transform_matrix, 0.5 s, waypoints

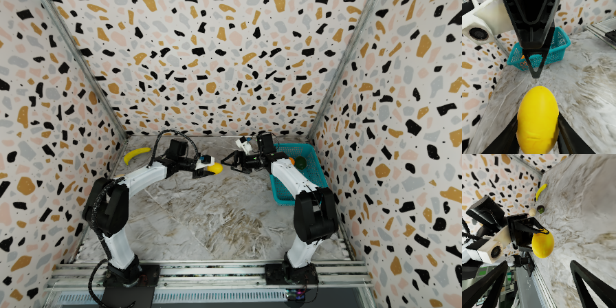R 374 -63 222, 14 90 -40, 29 -43 -86, 94. L 383 0 183, 13 -90 -42, -95 1 -31, 43. Camera -118 -58 899, 63 -2 -78, -1 -100 1
right matrix: 0.946 0.292 0.142 0.374 -0.004 -0.428 0.904 -0.063 0.325 -0.855 -0.403 0.222; gripper: 0.094
left matrix: -0.285 -0.950 0.129 0.383 -0.436 0.009 -0.900 0.000 0.853 -0.313 -0.417 0.183; gripper: 0.043

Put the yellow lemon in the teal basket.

right matrix: 0.945 0.292 0.149 0.385 -0.009 -0.431 0.902 -0.006 0.327 -0.854 -0.405 0.187
left matrix: -0.291 -0.948 0.131 0.383 -0.434 0.008 -0.901 0.000 0.853 -0.319 -0.414 0.186; gripper: 0.000
